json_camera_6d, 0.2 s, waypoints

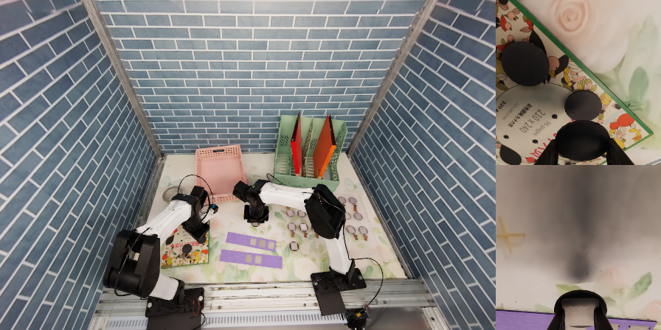R 34 255 903, -1 67 74, 100 5 -3, 24. L -206 289 840, -2 67 74, 79 47 -41, 39. Camera 891, 1 -66 -75
{"right": {"position": [0.034, 0.255, 0.903], "rotation": [0.057, -0.742, 0.668, 0.998, 0.046, -0.034], "gripper": 0.024}, "left": {"position": [-0.206, 0.289, 0.840], "rotation": [0.619, -0.574, 0.536, 0.785, 0.466, -0.407], "gripper": 0.039}}

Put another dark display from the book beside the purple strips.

{"right": {"position": [0.075, 0.269, 0.892], "rotation": [0.056, -0.739, 0.671, 0.998, 0.039, -0.040], "gripper": 0.018}, "left": {"position": [-0.169, 0.282, 0.848], "rotation": [0.621, -0.571, 0.536, 0.783, 0.466, -0.411], "gripper": 0.035}}
